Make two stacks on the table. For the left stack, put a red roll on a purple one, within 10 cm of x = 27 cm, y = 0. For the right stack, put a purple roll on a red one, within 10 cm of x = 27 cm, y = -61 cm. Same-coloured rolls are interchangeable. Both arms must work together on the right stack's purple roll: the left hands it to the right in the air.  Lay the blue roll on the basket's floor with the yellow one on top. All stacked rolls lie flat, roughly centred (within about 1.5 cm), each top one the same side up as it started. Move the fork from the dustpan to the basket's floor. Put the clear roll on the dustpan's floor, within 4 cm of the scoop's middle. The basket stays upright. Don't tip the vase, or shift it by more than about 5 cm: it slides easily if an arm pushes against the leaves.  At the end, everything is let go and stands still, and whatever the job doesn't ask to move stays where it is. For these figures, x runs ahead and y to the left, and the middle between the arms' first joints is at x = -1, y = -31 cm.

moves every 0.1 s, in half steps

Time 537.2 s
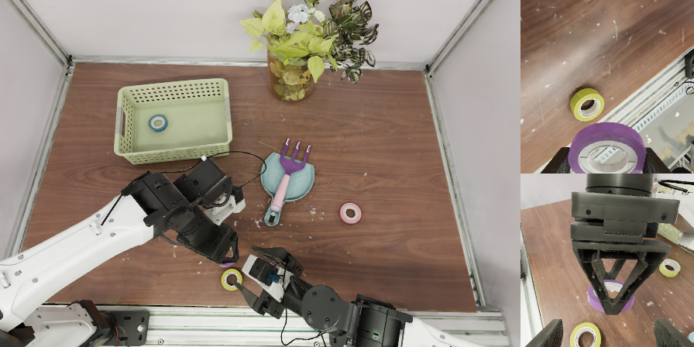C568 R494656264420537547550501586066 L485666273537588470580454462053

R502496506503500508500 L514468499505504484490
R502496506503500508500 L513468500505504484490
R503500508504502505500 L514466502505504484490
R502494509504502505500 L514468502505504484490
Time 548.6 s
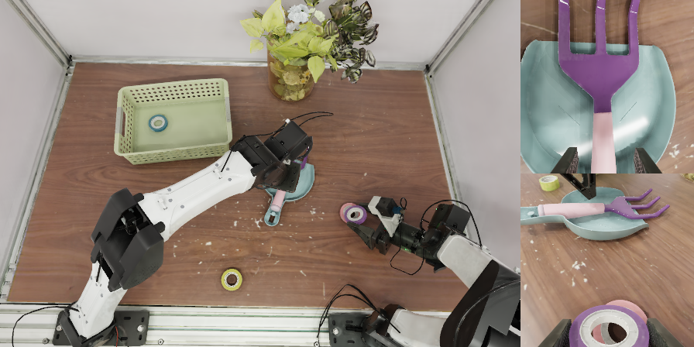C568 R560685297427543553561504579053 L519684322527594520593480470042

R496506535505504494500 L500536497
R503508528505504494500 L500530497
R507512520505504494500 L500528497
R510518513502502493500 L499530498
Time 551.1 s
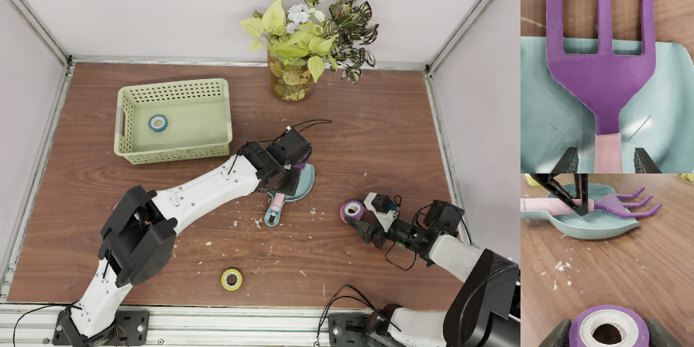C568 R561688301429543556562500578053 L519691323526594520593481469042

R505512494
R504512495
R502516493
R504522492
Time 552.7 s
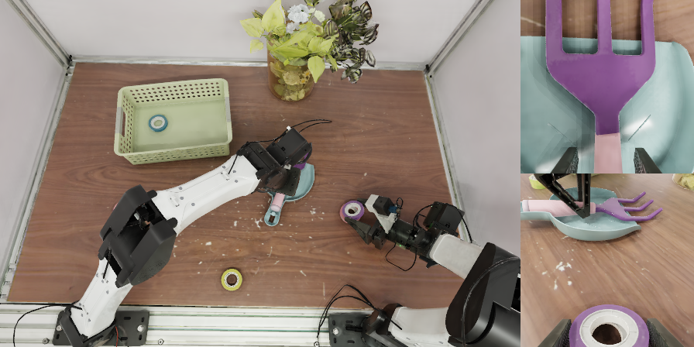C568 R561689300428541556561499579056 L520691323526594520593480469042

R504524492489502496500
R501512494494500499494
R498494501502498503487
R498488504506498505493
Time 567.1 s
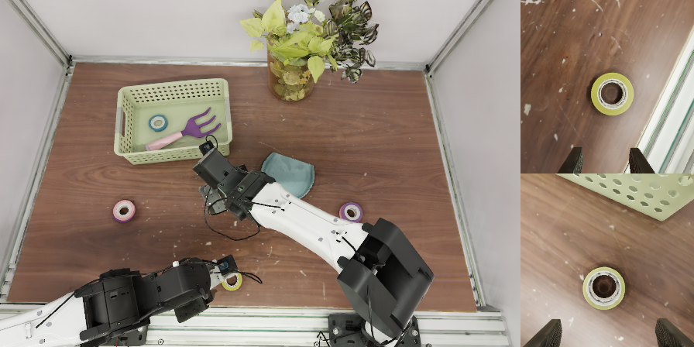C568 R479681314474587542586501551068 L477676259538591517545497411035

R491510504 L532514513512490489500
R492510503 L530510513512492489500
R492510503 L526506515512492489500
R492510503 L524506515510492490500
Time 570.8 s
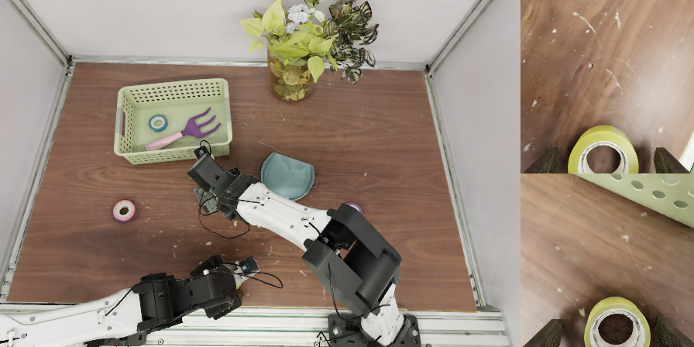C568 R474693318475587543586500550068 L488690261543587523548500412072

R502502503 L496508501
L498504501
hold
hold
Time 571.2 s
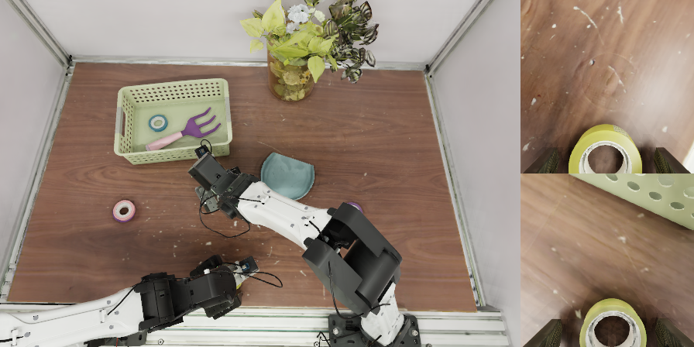C568 R475693318475587543586500551068 L488691262542588523548500412072

hold
R502500499499502498460 L502500499500500500460
R502500499499502498460 L502500499500500500460
R500500497499502498460 L502498499500500500460
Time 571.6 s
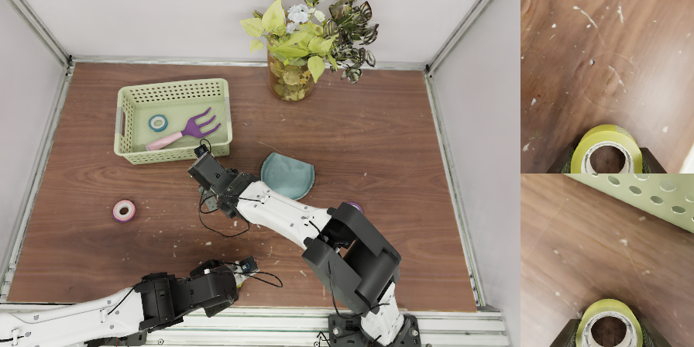C568 R474693319475587543586500551041 L488691262542588523548500412048

R504502495499502498460 L502498499500500500460
R504502495499500498460 L502498499500500500460
R504502495499500498460 L499498498500500500460
R504498495 L500490500
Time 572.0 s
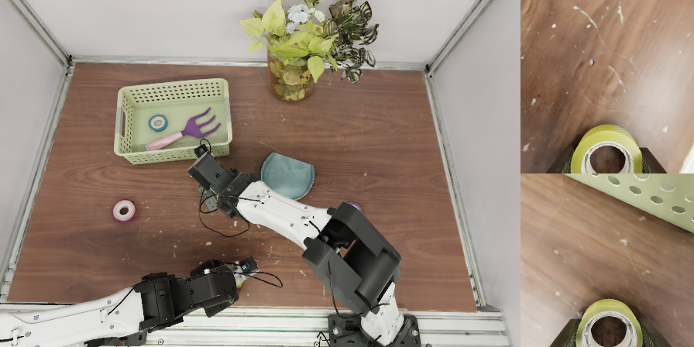C568 R474693318475587543586500551042 L488691262542588523548500412048

R503494498 L502480499
R503484498 L499458498
R502476499 L499436498
R500468500 L479422496500496503490
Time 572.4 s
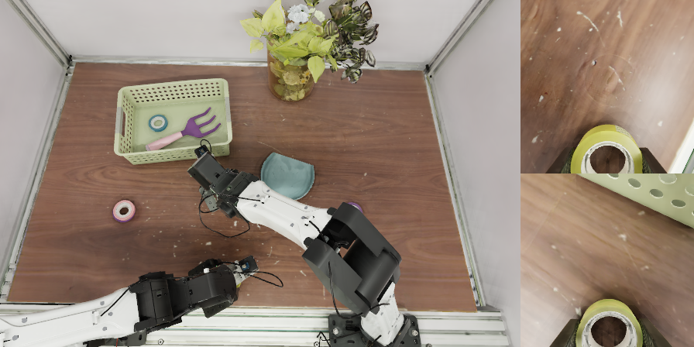C568 R475693318476588542586499551042 L488687262542588523548500412048

R498460501 L456424491497492510490
R497454502 L428436487496488518490
R497456502 L432458489496488518490
R498450501 L423462497496486515490
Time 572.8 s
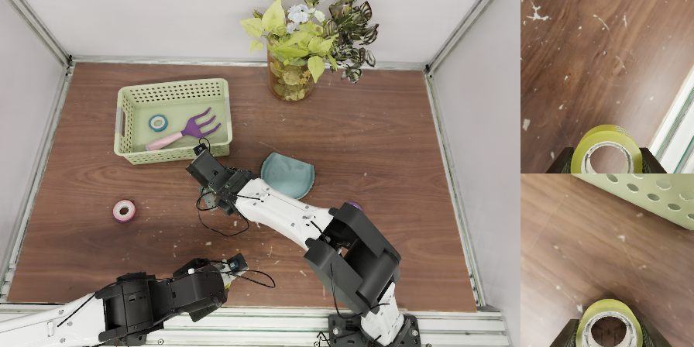C568 R475691318477589541586499551042 L481677260538590523551501414048

R500442503 L418462507497484512490
R500436503504500505490 L418454511498484507490
R509428506505500506490 L428454534500480500490
R519424506506498508490 L437460552501480494490
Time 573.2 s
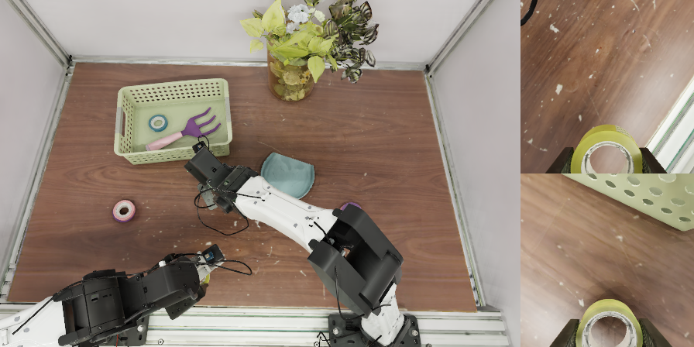C568 R476688318478589540586499551042 L470671264534590526559501419048

R522430506505498506490 L453470550500484493490
R529444506506496505490 L462472553500488493490
R533462500505494504490 L466474555501488494490
R536470498502494503490 L466472565502486493490
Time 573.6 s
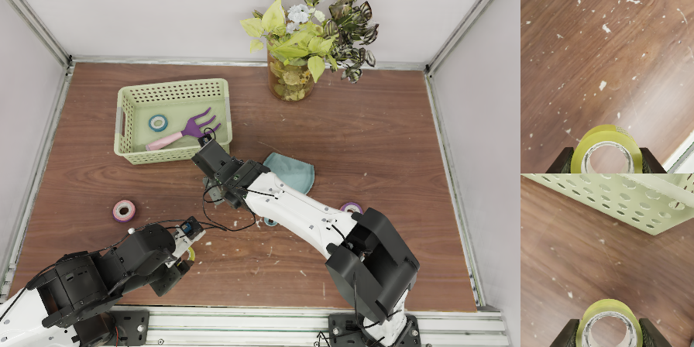C568 R480683319477588541586499551042 L461669275532590531570500428048

R537474500504494505490 L467468570504484492490
R534470502505492506490 L467468570505484494490
R534470502505492506490 L467468572505484494490
R520468503506492508490 L479470556505490494490
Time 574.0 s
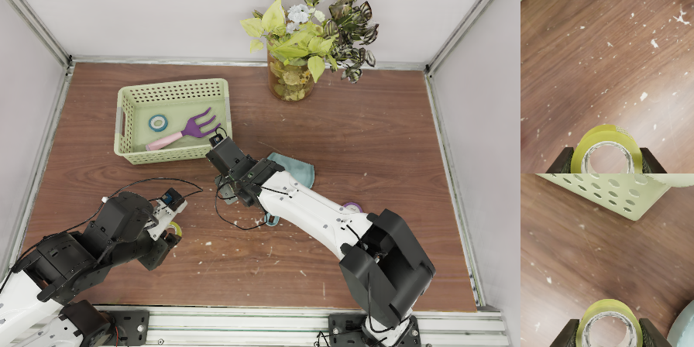C568 R486682319477589540586499552042 L453666287527589536579500439048

R518468504508492507490 L481470559505488494490
R522472503508492507490 L481468564508484494490
R530472503508494507490 L471464579508478494490
R525472504506494508490 L479466566508482494490
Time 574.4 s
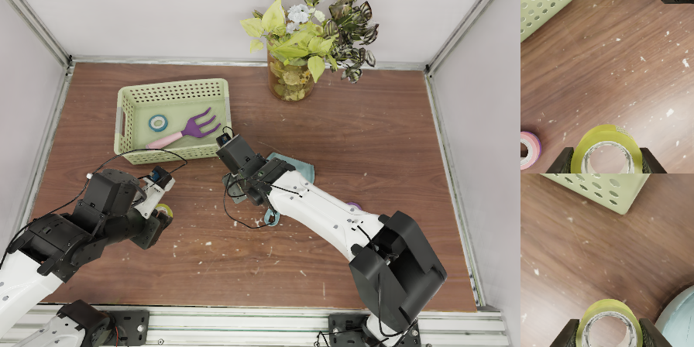C568 R491682320477589539585499553042 L448664296523589539586500448048

R524470505506494508490 L481468569508482494490
R524470502508494507490 L479470573506482495490
R530472500506494505490 L473470585506476495490
R523474500506494505490 L482472566508482497490
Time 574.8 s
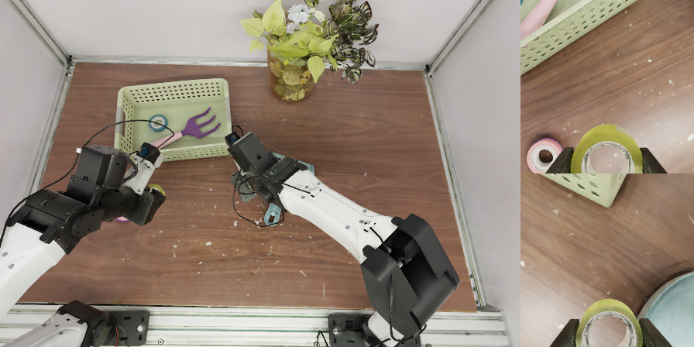C568 R495681320476589539584499554042 L443662307518589542591500459048

R524472502508494507490 L482472566508482497490
R527476500505494506490 L475474574506480498490
R534476499505494506490 L467474590505474496490
R537474502505494506490 L464476592503470498490
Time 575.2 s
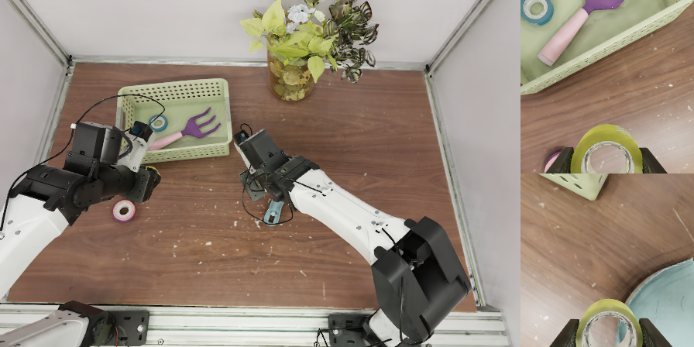C568 R500681321476589539584499554042 L439661318514589543595500468048

R537474500506494505490 L465476591504470499490
R534476499506492505490 L465476586504470499490
R533476498506492505490 L467478587504470499490
R532476499506492505490 L469480588504470499490
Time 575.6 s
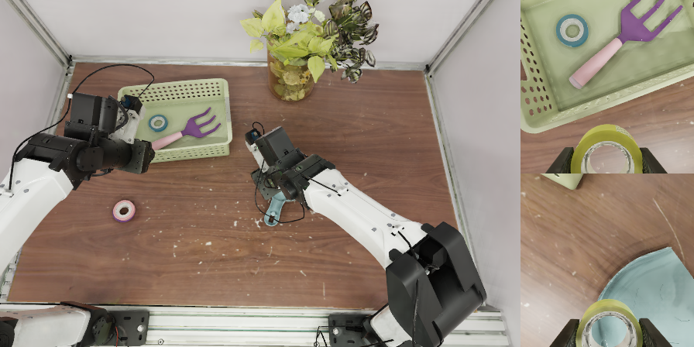C568 R507680321476589538584499554042 L434659332508589545598500481048

R534478499508494507490 L471480589503470500490
R522478499508494507490 L479484558503476500490
R522478499506494505490 L481490559503480500490
R521476502508494507490 L485496564504480499490
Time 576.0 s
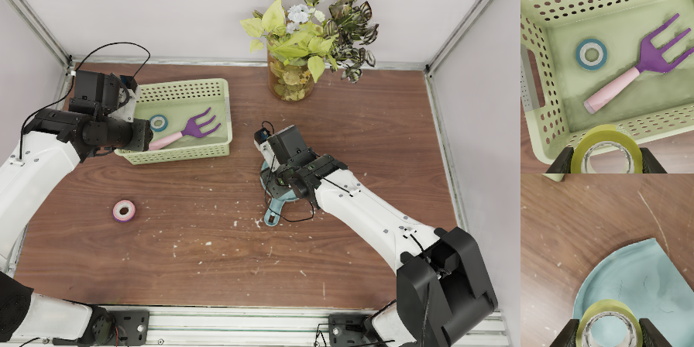C568 R512680321475589539584499555042 L432659343504589546600501491048

R528478501508496507490 L486498588506480498490
R524478499506496505490 L487500570506482498490
R522480503508496507490 L489512566508486497490
R521484504508496507490 L490522567509488498490
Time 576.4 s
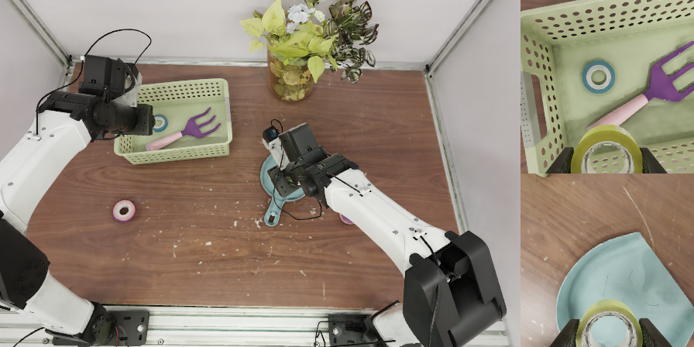C568 R516679322475589539584500554042 L431662353501589547600500497048

R526488505508496507490 L491532582510488497490
R518486504509496506490 L492522566509490498490
R511498504509496506490 L491530554507490500490
R506510505506496505490 L491534552507492500490
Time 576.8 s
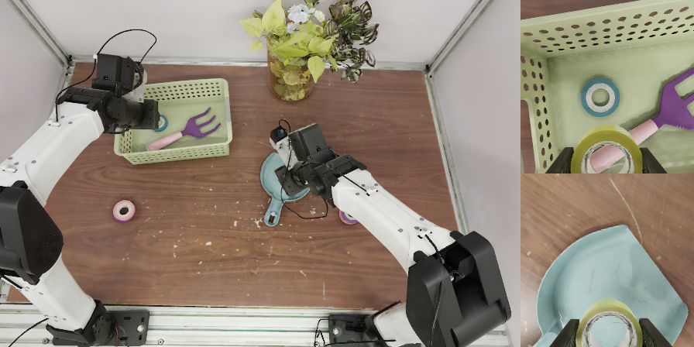C568 R520681323476589539584499554042 L431670361500589546600500500048

R506512505506496505490 L491532549507492500490
R505522506506496505490 L489544543504492499490
R499532506504496505490 L489544536503492500490
R497532502 L491528532504494499490
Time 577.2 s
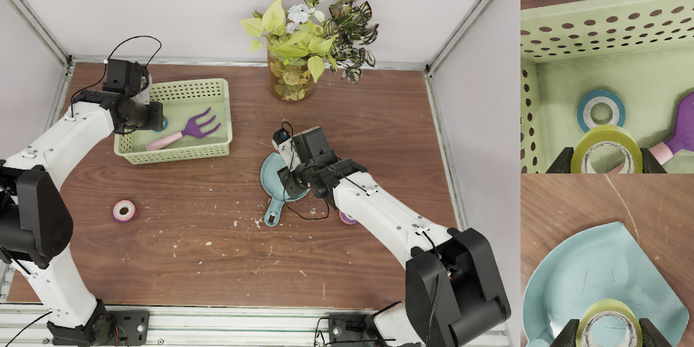C568 R521684324475588540584499554042 L430679365499589545600500502048

R495530504 L492524529506494501490
R497524502502496503490 L492518529507494500490
R498522504505496504490 L492518529507494500490
R498520501 L491516524504494499490
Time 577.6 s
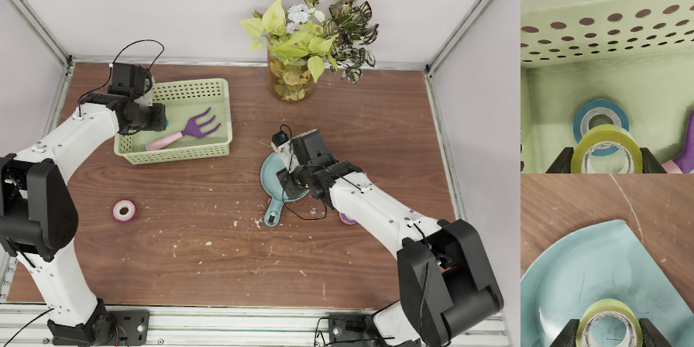C568 R521688324475588540584499554042 L430684367499589545600500502048

R498518501 L490516520504494499490
R498516501 L492512519504494499490
R498516501 L493508520506494501490
R499516498 L493512518504496499490
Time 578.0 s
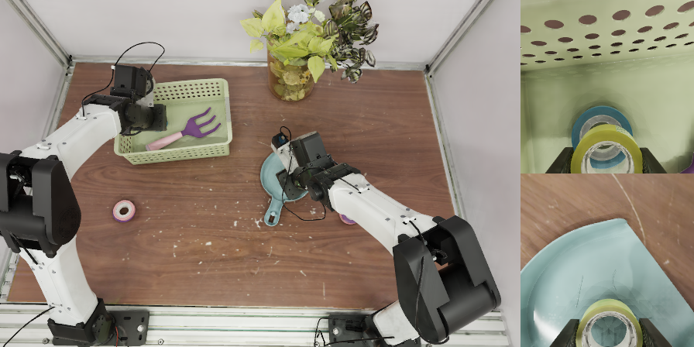C568 R521690325474587541584499554042 L430686368499589546600500503048

R499516498 L492516516
R499516498 L492514516
R500514497 L492510513
R499510496 L494508509
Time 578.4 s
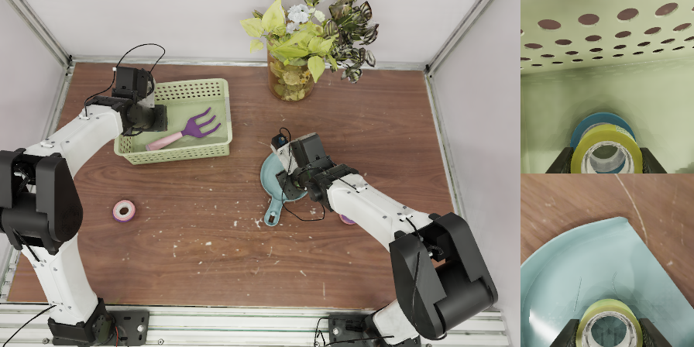C568 R521691325474587541584499554042 L429688369499589546600500503048

R499508496 L496504508
R499506496 L495504506
R499506496 L495504506
R501506494 L495504506
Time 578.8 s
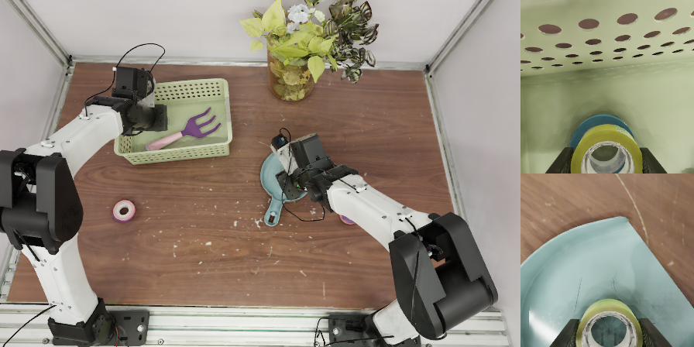C568 R521692325474587541584499554042 L429688370499588547600500503048

R499504496 L495504504
L495502504
L498498504
hold
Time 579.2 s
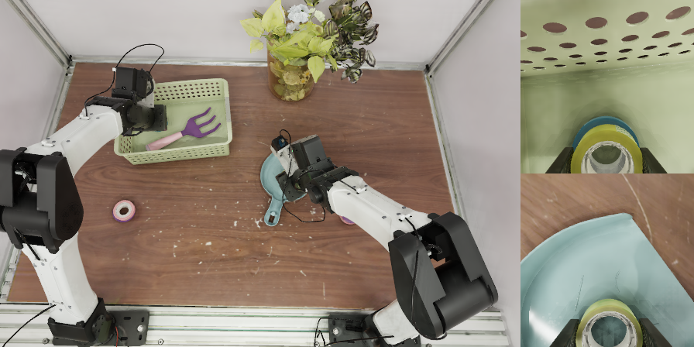C568 R520692324473587541583500555042 L429689370499588547600500504048

hold
hold
hold
R502500499500500500515 L500498503501500502514
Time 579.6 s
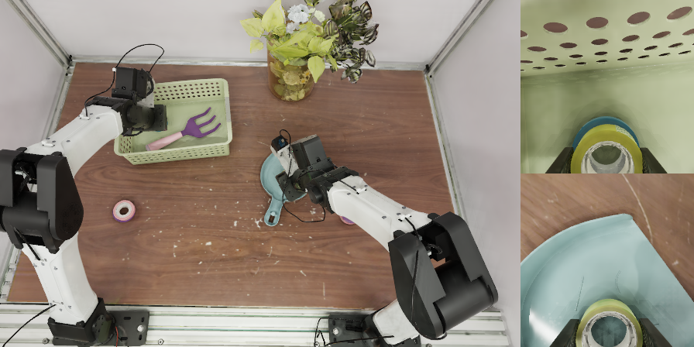C568 R520692324473587541583500555042 L429689370498588547600499504048

R503498500500500500515 L500498503501500502514
R501498502500500500514 L501498502500500500513
hold
hold
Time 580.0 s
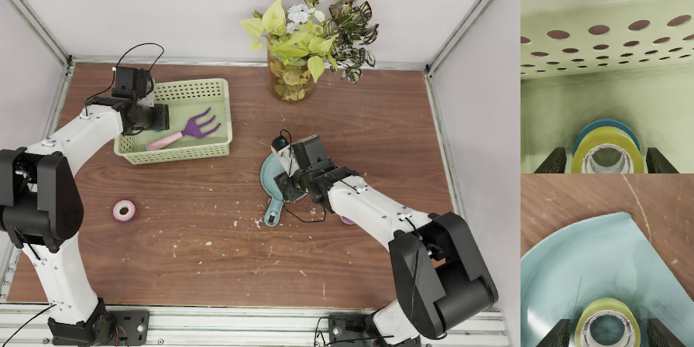C568 R521692324473587541583500555055 L429688371498588548600500504060

hold
R498492501 L500492497
R498486501 L500484497
R498476501 L500470497
R498466501 L501462494
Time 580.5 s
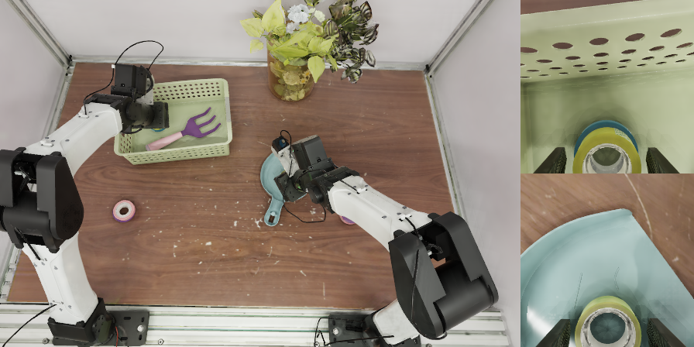C568 R521693324473588540583500555055 L429687371498588548600500504060

R498450504 L501448494
R496438505 L500436493
R496432505 L523426488498498501500
R497438502 L543424481
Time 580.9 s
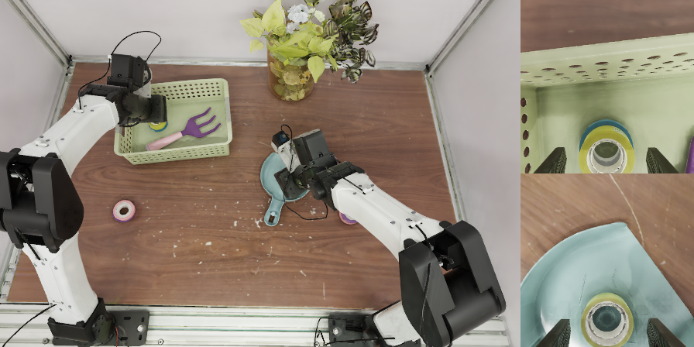C568 R521686325473587541583500555055 L429681372497588547600500506060

R498452501 L540438477
R499456498 L552452476
R500456497 L547460480
R499452498 L542460486
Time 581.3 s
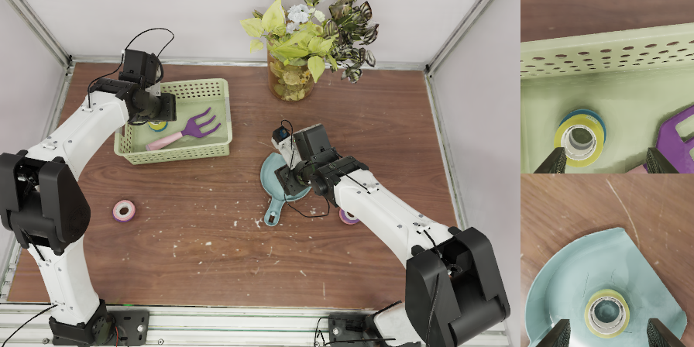C568 R521682324473588540583500555055 L437678370497589545600501505060

R498450501 L537462490
R498456501 L533466490
R500462500 L526472491
R500466500 L521474492
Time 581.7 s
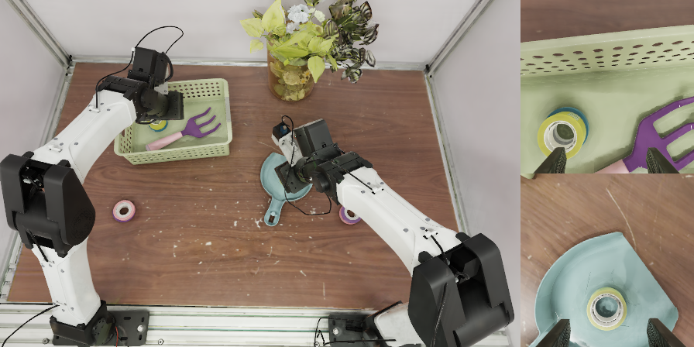C568 R521678324473588540583500555055 L441675370497589546600500506060

R500466500 L521478492
R498464501 L521482492503502500500
R497462502 L524484492
R498464504 L518486491
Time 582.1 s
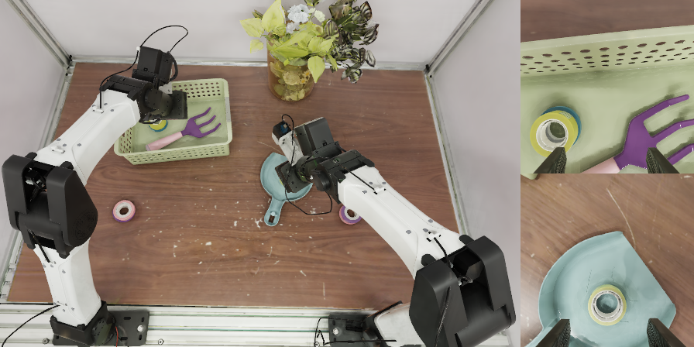C568 R521677324473588540583500555055 L444674370497589546600500505060

R498468504 L512486493
R498472504 L506486495
R497474502 L504486495
R498474504 L505486496
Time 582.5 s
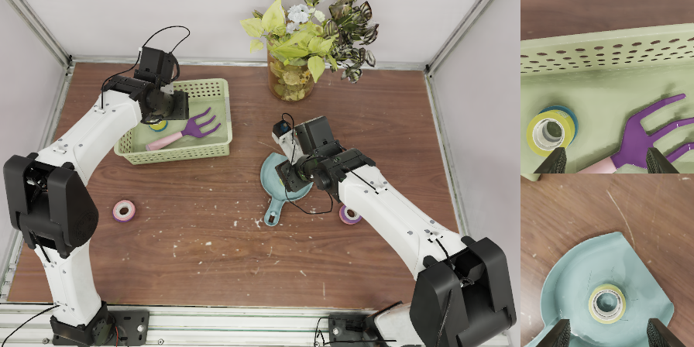C568 R521675324473588540583500555055 L445674369497588547600500505060

R498478504 L504486495
R498486501 L505486496
L505488496
L502488496
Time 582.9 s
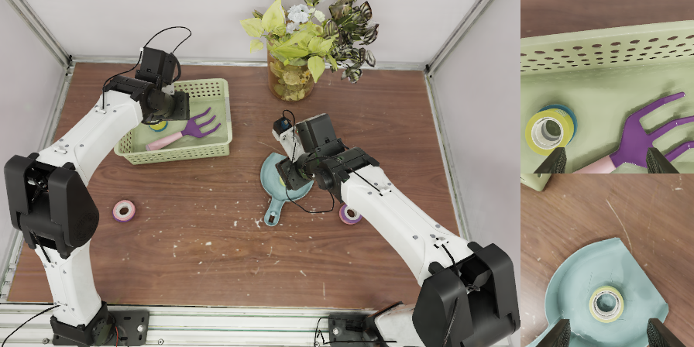C568 R521673325473587541583500555055 L445675369497589546600501505060

L502486499
L499488498
L500488500
L500490500
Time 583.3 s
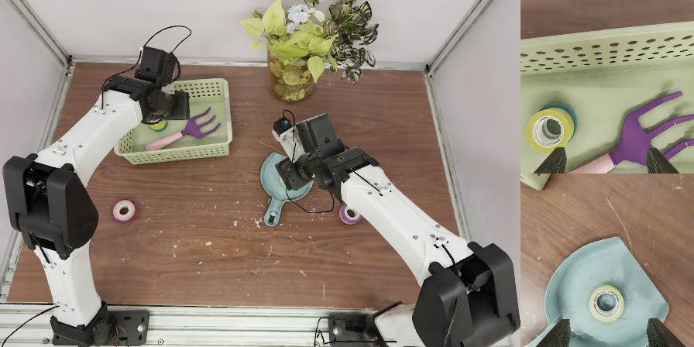C568 R521673324473587541583500555055 L445673369497588547600501505060

L500494500
hold
hold
hold
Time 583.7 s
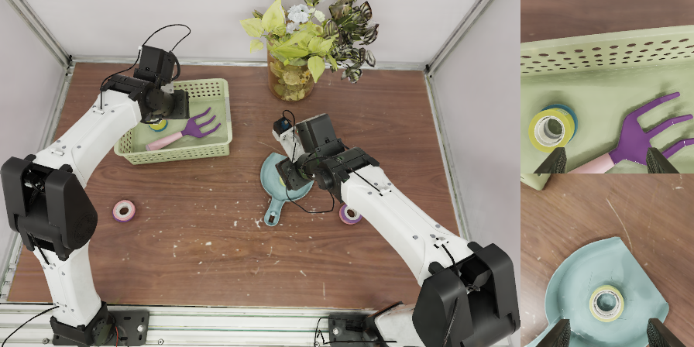C568 R521673324473587541583500555055 L445673369497588547600501505060

hold
hold
hold
hold
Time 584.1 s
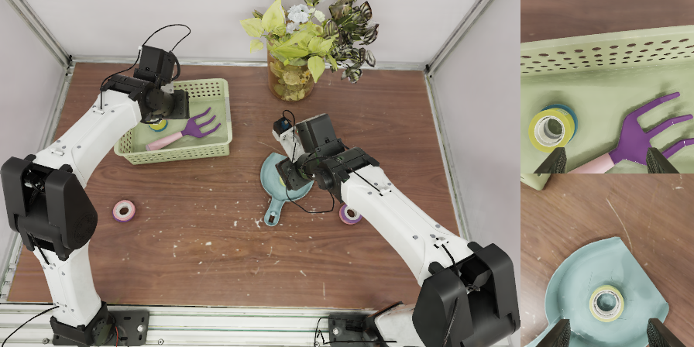C568 R521673324473587541583500555055 L445673369497588547600501505060

hold
hold
hold
hold
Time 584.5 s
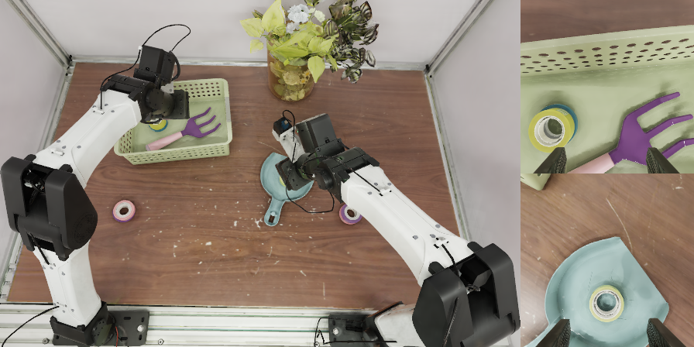C568 R521673324473587541583500555055 L445673369497588547600501505060

hold
hold
hold
hold
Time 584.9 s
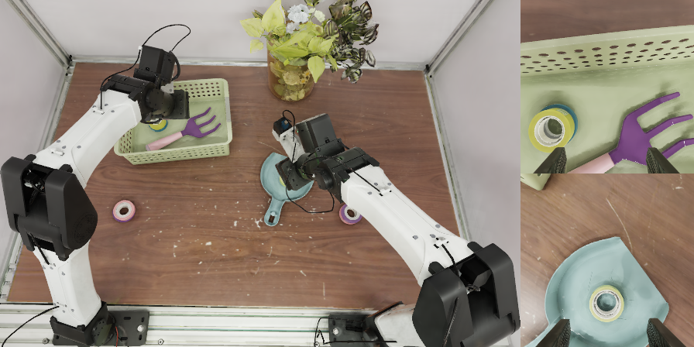C568 R521673324473587541583500555055 L445673369497588547600501505060

done
